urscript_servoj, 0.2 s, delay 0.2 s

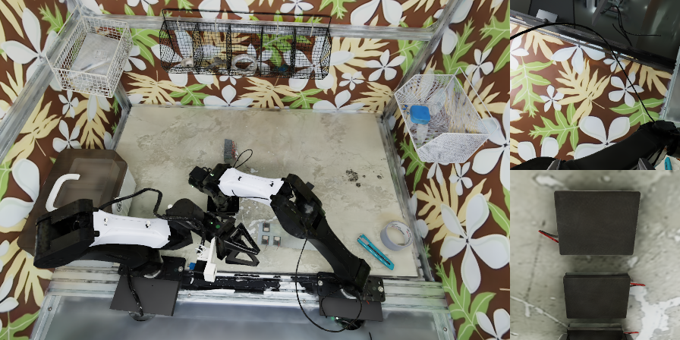R joints 64 137 111 -64 1 57, 199 108 17, 0 -2 -100, 12 -99 2, 28. L joints -66 65 15 65 50 63, 0 -8 274, -46 -87 17, -31 -2 -95, 43. Camera -169 -16 926, 52 3 -85, 9 -100 2
servoj([1.1128, 2.3896, 1.9378, -1.1202, 0.0203, 0.9943]) # right
rq_move(176) # right
servoj([-1.1531, 1.1354, 0.2665, 1.1430, 0.8777, 1.0990]) # left
rq_move(135) # left

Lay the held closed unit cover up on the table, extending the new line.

servoj([1.1130, 2.3899, 1.9358, -1.1161, 0.0169, 0.9945]) # right
rq_move(143) # right
rq_move(136) # left
